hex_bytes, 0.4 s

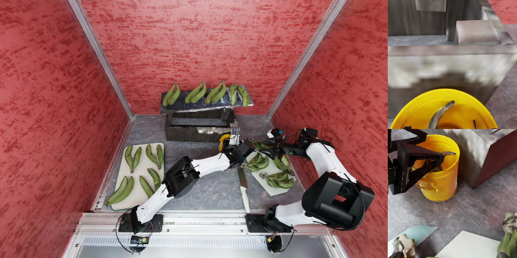R 385 608 380, -63 59 50, 62 0 78, 66. L 227 660 454, 8 40 91, 100 -2 -8, 54. Camera 797, 1 77 63, 100 -1 0

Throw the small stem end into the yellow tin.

80080080080080080043E91F7886D780080080066C
